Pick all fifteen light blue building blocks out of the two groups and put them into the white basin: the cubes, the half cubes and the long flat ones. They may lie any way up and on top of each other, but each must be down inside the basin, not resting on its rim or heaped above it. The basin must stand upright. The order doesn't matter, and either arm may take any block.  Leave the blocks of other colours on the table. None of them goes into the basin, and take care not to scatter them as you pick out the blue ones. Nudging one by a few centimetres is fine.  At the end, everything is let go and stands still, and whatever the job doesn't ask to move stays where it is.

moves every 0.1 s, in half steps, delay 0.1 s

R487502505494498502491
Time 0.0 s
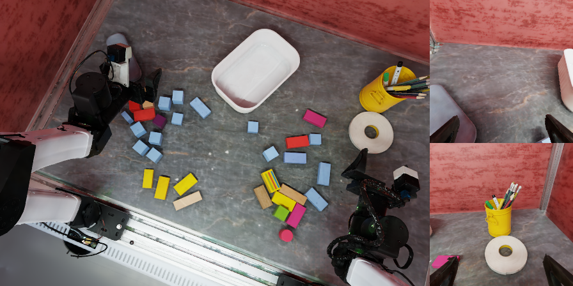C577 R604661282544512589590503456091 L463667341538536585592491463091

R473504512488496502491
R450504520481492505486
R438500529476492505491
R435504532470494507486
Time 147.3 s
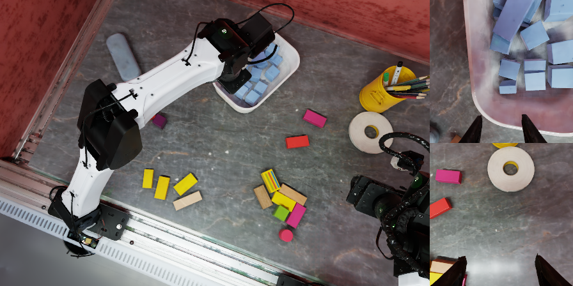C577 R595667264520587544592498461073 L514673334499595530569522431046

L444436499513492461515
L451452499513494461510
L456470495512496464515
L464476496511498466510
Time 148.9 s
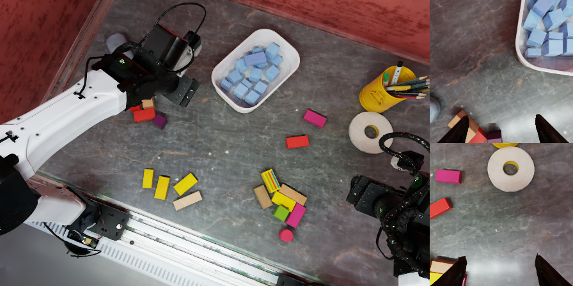C577 R595667264520587544592498461073 L490664328523589540581505442070

L509482507505506492500
L507484506504504492500
L507484506504504492500
L507484506504504492500
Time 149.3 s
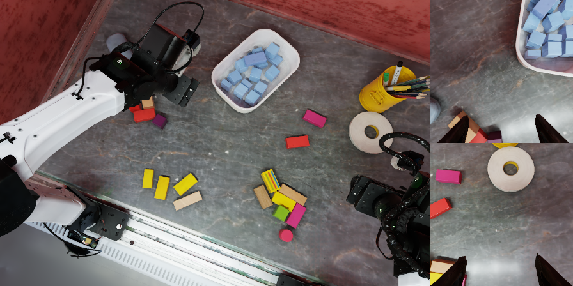C577 R595667264520587544592498461073 L490664328525588540581504441070

L507484506504504494500
L504488505503504497500
L503492503
L501496502
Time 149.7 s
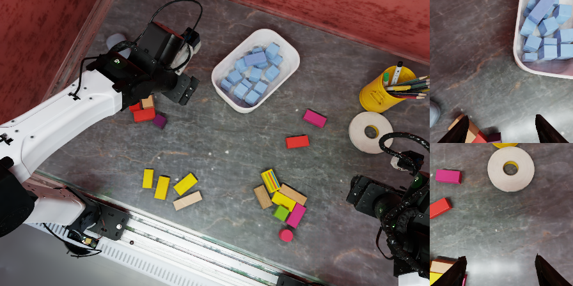C577 R595667264520587544592498461073 L490662329527587541580503440070

L501496502
hold
L501496502
L501496502
hold
L501496502
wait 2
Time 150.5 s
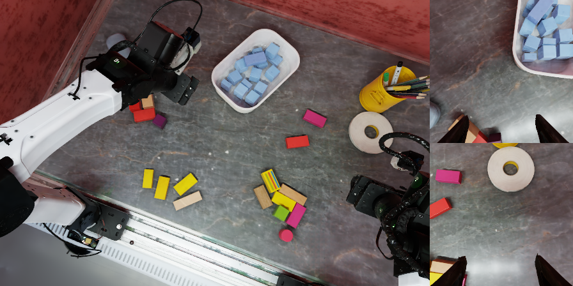C577 R595667264520587544592498461073 L491662329528587541580503440070

hold
hold
hold
hold
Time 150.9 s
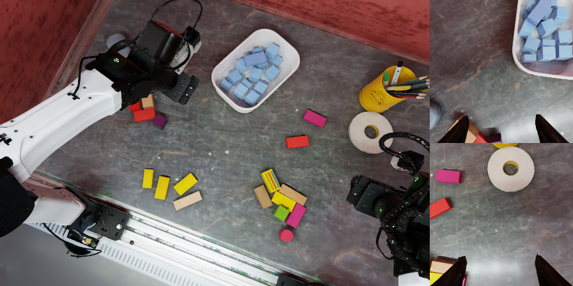C577 R595667264520587544592498461073 L491662329528587541580503440070

hold
hold
hold
hold
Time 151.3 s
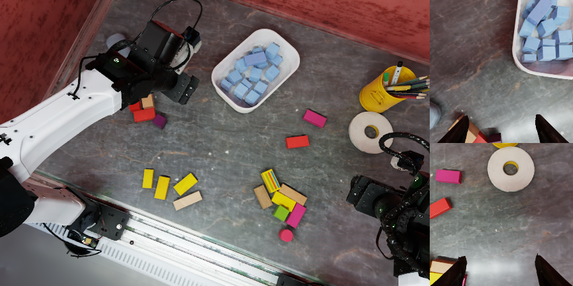C577 R595667264520587544592498461073 L491662329528587541580503440070

hold
hold
hold
hold
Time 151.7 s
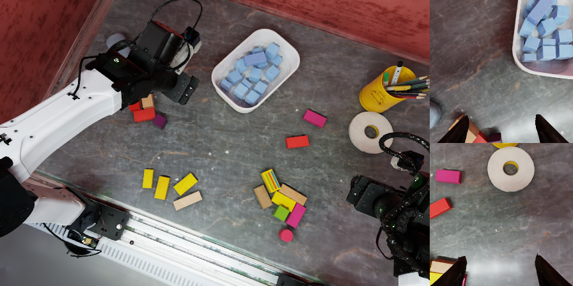C577 R595667264520587544592498461073 L491662329528587541580503440070

done
